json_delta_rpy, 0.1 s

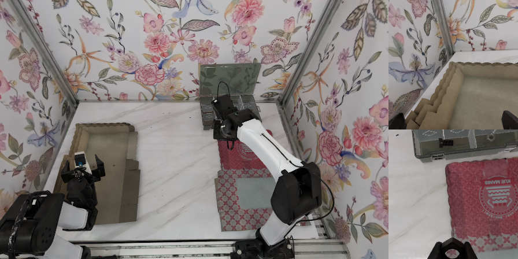R 391 -219 196, 47 -11 -88, -17 -99 4, 23. L 356 341 139, 95 31 -8, 29 -94 -20, 95. Camera -108 -28 900, 60 -8 -79, -11 -99 2

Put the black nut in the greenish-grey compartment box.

{"right": {"position": {"x": 23.2, "y": -10.4, "z": -1.2}, "rotation": {"roll": 0.1, "pitch": 0.2, "yaw": 0.3}, "grip": 0.18}}
